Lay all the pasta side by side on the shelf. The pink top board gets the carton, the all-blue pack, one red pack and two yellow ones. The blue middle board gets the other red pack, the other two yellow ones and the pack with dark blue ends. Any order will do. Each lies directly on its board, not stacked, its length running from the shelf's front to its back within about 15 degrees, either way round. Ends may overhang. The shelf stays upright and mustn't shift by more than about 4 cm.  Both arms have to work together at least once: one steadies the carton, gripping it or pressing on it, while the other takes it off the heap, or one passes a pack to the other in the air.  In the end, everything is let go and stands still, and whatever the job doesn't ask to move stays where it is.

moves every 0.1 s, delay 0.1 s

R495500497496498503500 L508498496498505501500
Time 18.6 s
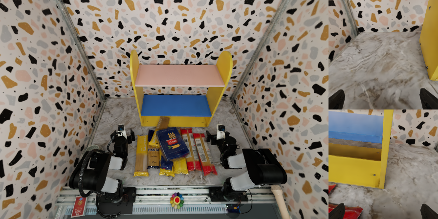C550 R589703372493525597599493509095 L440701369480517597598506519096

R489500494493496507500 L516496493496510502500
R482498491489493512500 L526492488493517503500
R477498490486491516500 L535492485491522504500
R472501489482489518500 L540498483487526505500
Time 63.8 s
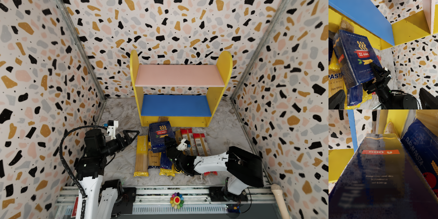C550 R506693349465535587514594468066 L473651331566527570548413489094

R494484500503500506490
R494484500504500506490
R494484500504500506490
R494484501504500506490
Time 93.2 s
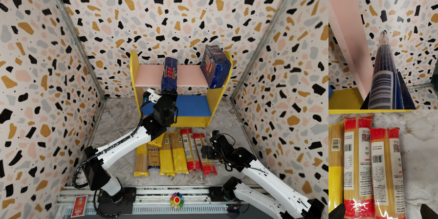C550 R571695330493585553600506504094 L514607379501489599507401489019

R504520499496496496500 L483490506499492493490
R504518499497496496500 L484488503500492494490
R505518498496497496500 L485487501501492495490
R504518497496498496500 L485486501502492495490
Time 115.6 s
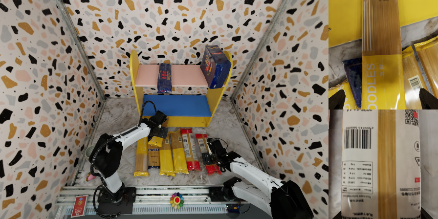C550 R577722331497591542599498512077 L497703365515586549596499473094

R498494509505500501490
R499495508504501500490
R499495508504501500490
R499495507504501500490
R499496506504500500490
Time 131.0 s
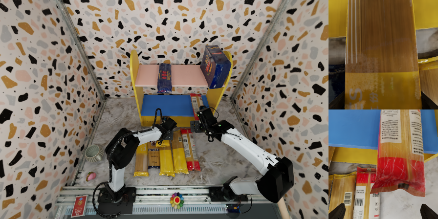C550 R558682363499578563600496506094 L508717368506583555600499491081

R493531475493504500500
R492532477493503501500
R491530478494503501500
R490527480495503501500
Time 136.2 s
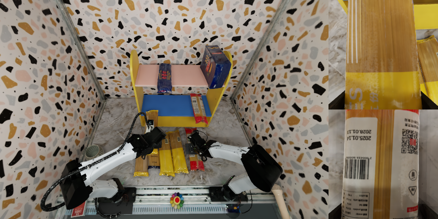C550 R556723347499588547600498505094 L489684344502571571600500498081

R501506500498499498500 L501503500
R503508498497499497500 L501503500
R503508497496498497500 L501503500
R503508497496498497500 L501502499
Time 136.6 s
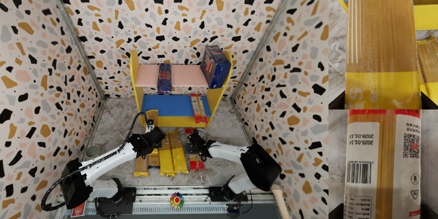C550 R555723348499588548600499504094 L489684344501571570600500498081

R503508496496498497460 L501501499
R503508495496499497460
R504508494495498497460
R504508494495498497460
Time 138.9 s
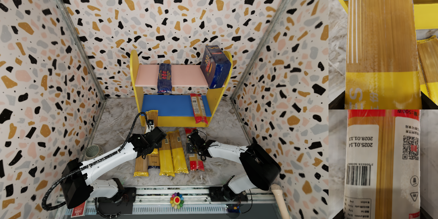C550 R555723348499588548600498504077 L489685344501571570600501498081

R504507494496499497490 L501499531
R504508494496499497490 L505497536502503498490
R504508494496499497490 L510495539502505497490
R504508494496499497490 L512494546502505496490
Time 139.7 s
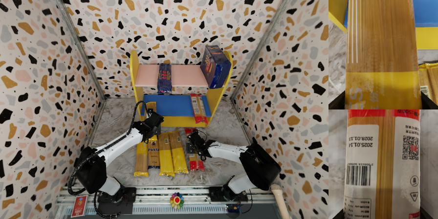C550 R555723348499588548600498504077 L486686367496573569600504502081

R504508494496499497490 L511494536503505495490
R504508494496499497490 L511495535503505495490
R504508494496499497490 L512496537502506495490
R504508494496499497490 L512496544501505495490
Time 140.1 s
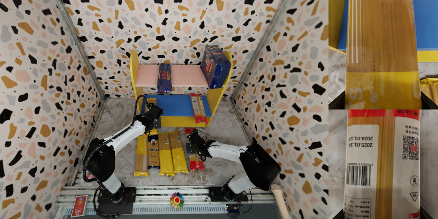C550 R555723348499588548600498504077 L486687378496573568600504502081

R504508494496499497490 L510498543501505496490
R504508494496499497490 L509498538500505496490
R504508494496499497490 L510498531499506496490
R504508494496499497490 L510498527498506496490
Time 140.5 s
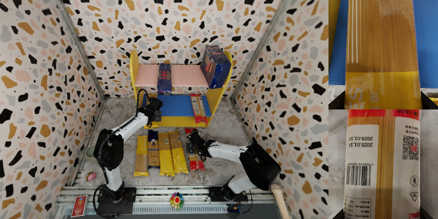C550 R555723348499588548600498504077 L487688390496575567600504501081

R504508494496499497490 L508504529498504496490
R504508494496499497490 L505509529497503496490
R504508494496499497490 L504509516497504497516
R504508494496499497490 L504509504496505498516
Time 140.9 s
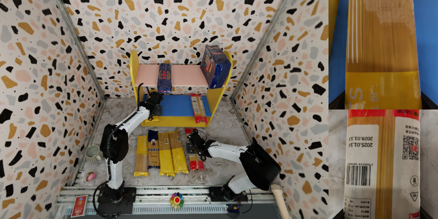C550 R555723348499588548600498504077 L488687400498574567600502502081

R504508494496499497490 L505508497496505498514
R504508494496499497490 L505513494495505499500
R504508494496499497490 L504517491494505499500
R504508494496498497490 L503518490493505500500
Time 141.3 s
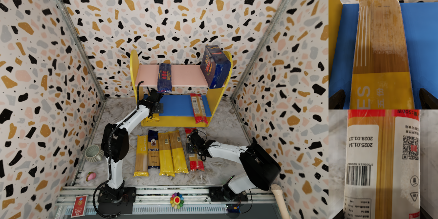C550 R555723348499588548600498504077 L488685402499572570600501502094

R504508494496499497490 L503518490493504499500
R504508494496499497490 L502517491493503500500
R504508494496499497490 L500513486499502500500
R504508494496499497490 L499507483504501501500
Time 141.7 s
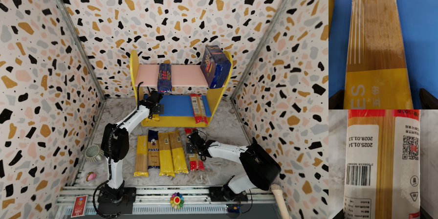C550 R555723348499588548600498504077 L489687400502574567600499498094

R504508494495499497490 L498498477509501501500
R504508494496499497490 L497492473511500502500
R504508494496499497490 L500482470511500502500
R504508494496499497490 L501472469511500502500
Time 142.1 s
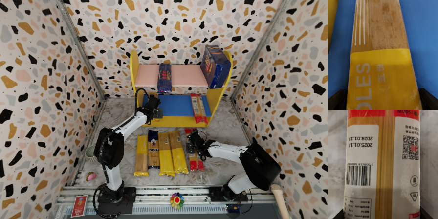C550 R555723348499588548600498504077 L488687392503568573600499497094

R504508494496499497490 L501467475511499501500
R503495494496498498490 L504457472514499497500
R502483494497499498490 L506451466517499493500
R496464490498498500490 L512451459518501487500
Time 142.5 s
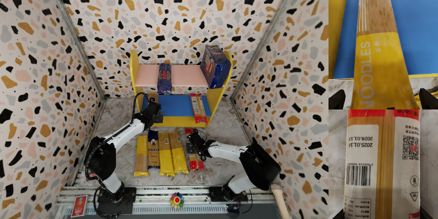C550 R555723348500588548600498504077 L490679382506561579600499493094

R488445488500498503490 L516451458519501482500
R478438489503498508490 L516457466518501481500
R468435498508499513490 L514464473515500481500
R464437503510500516490 L513468478513499482500
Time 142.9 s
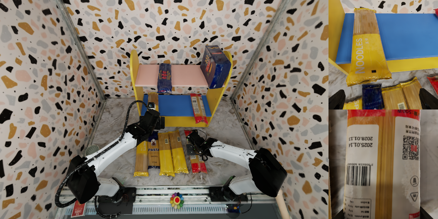C550 R552713341499591542600497509077 L495667368519547586598486486094

R470448505509501515490 L510474485511499486500
R472446505509502516490 L510473484511499486500
R471441506511503517490 L510472482512499485500
R466432506513503519490 L511469477512500484500
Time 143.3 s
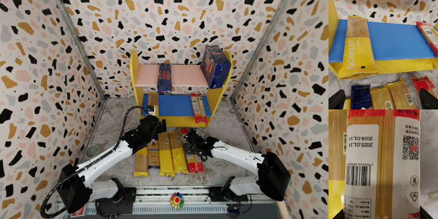C550 R546706338493590543600503509077 L499663361526538589595476482094

R469436508513503518490 L508471482511499485500
R474432510515505519490 L507470483511499485500
R481430509515508519490 L508471481511499484500
R483423508517509520490 L510471477511500483500
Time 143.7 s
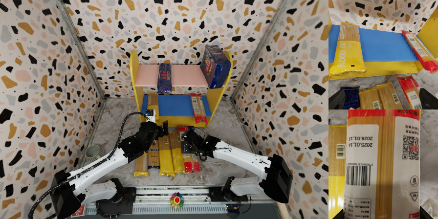C550 R539696337485587546599512509077 L503657354533527591592468476094

R485428511517508519490 L507473483510499485500
R491425513519511520490 L506470482510499484500
R497423513519513520490 L507469479511500483500
R500420512520514520490 L509469474512501482500
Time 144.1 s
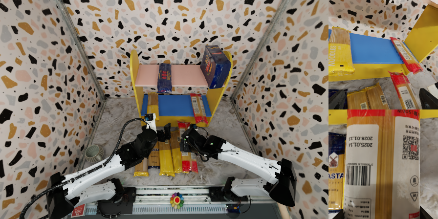C550 R537686336481583553598520503077 L507651347539515591587460469094

R498428512519512518490 L504473483509499485500
R500425513520513519490 L504471483509499484500
R502423512520514520490 L506470480510499483500
R504418511521515521490 L508469473511501482500
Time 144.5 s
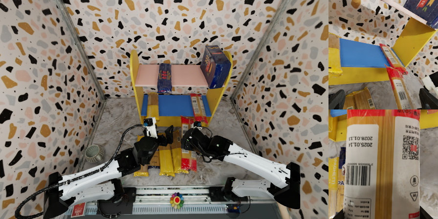C550 R537676336480577561596527497077 L510645340543502590580454463094

R503426512519512520490 L503474482508500485500
R505422511520513521490 L501471483509499485500
R506420510520514522490 L503469479510500483500
R505428509518512520490 L503476481508500487500
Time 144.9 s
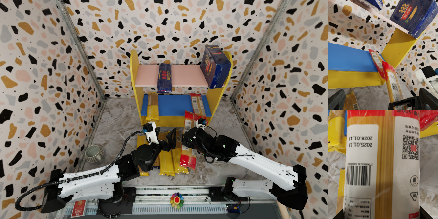C550 R537665337480570568594534492077 L514639333545489588573448456094

R506423509519513522490 L503475481508500486500
R508419508520514523490 L503472479508500485500
R507427508519512520490 L503479482507500488500
R507421507520512522490 L505478480507501488500
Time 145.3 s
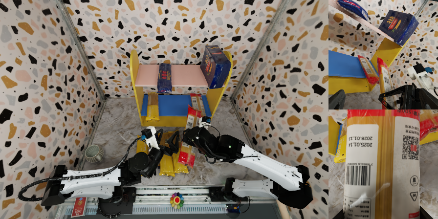C550 R536655337478563575590543489077 L517633326547478585565444449094

R510419507520514523490 L504476478508500487500
R510426506518512521490 L503480481506501489500
R510423507518513523490 L509486481506501489500
R511423506518513523490 L513488482507500488500
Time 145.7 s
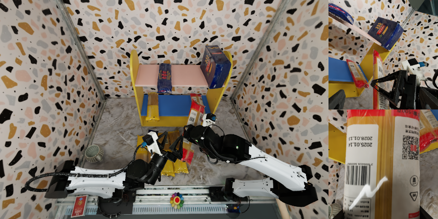C550 R536644337478555580585552488077 L519627320545468583559441445094

R510432505516512520490 L522499485506501491500
R509443506514510518490 L521505490504500493500
R511455507512509514490 L515506496502500494500
R511462506511507512490 L509501497501500493500
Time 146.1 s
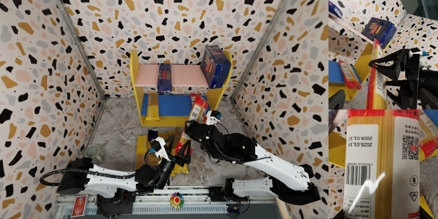C550 R536637337478549584580558487077 L528631317545462581557442442094

R510461506510507512490 L508501497501501494500
R509461506510506513490 L508501497500501495500
R508463505510506512490 L509502497500501496500
R507470504508505511490 L509501497
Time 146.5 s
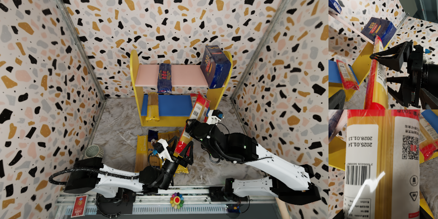C550 R537633338479545587578561487077 L530633317544461581555441442094

R505478503506503508490 L509501497
R501487501504501506490 L509499497
R498494501502500503490 L509499497
R497500501 L508497497
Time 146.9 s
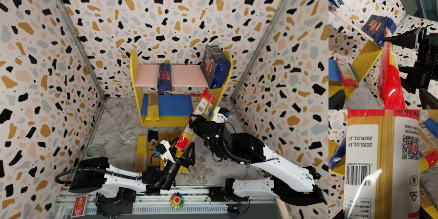C550 R539626339479538590572568488077 L533636317544461581556441442094

R496504500 L506494497500501497500
R497504500 L504492497500501497500
R497505500 L503491497500501497500
R497505499 L503492497
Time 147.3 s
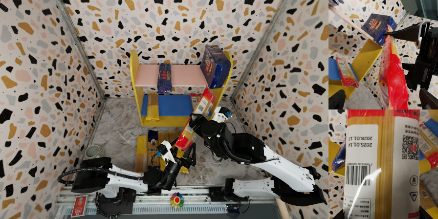C550 R539626339479537590572569488077 L533636317544461581555441442094

R497505499 L503492497
R497504500 L503494497
R498505500 L503498497
R498504500 L502500498
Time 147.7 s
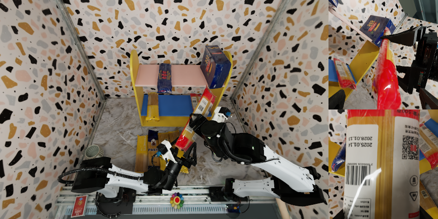C550 R539626339479537590572568489077 L534634317543460581553439441094

R498504499
R498504500
R498504500
R499503500
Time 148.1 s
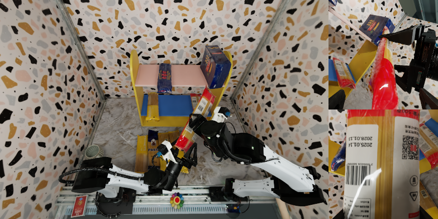C550 R538626339478538590573568489077 L534634317543460581554439441094

R500503500
hold
hold
hold
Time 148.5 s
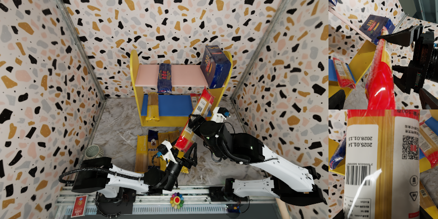C550 R538627339478539590573567489077 L534634316543460581553439441094

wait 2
L503498505
L506496510
L506497510500500500460
L505501507500501501460
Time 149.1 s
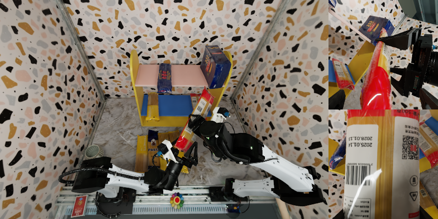C550 R538627339478539590573567489077 L534632318542459581553438442076

L505504503501502502460
L505504501501502502460
L505504501501502501460
L505503501501502501474
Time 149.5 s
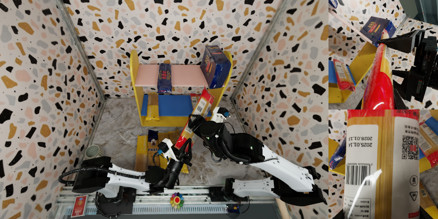C550 R538627339478539590573567489077 L534633318542460582554439443020

L504503501501502501481
L504502500501502501482
L504502499501502501482
L503502499501502502482
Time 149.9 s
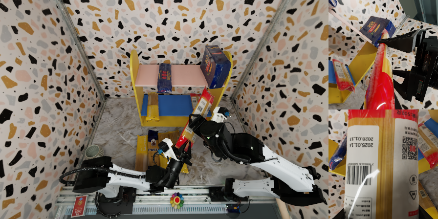C550 R539627340479538590574567489077 L535633319542460581553438442019

R498500499499499501519 L503502499
R498500499499499501519 L502502499
R498501499499499501516 L502503498
R498501498
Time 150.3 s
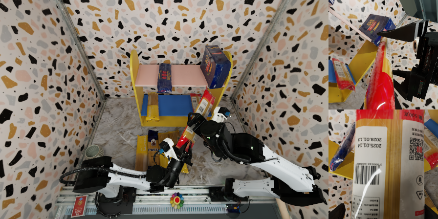C550 R539626340479538590573568489094 L536634319543460581554440441019

R498501498 L499499498
R498501499 L499499499
R502496486 L499499499
R505490473 L499499499
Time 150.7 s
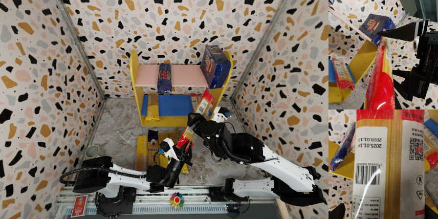C550 R539627339479538590573567488094 L536634319544460581554440441019

R506490467499498499500 L490487505498499495490
R509495469498500498500 L481474512497498490490
R515510483497504493500 L477466512497498485490
R515529494496504485500 L465447516496497476490
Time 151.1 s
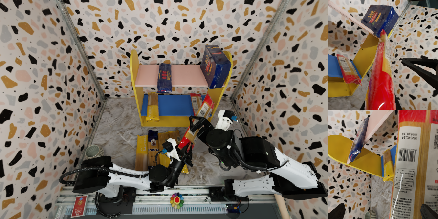C550 R537618328469536588566575493094 L537640321547468582562445443019

R511541502495502481500 L458434517496497470490
R509538503496501481500 L462436512497498471490
R506541503495499481500 L461431513498498468490
R507534502495499483500 L468435509499499470490
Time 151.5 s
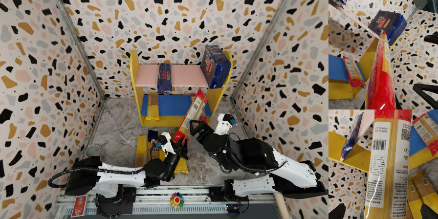C550 R538624328472540587570571490094 L531634326542469585559438448019

R504544503493497481500 L464432514498498469490
R504537502494497483500 L467437510499498471490
R503545503493496481500 L462431513499497469490
R503535501495496484500 L467436507501498471490
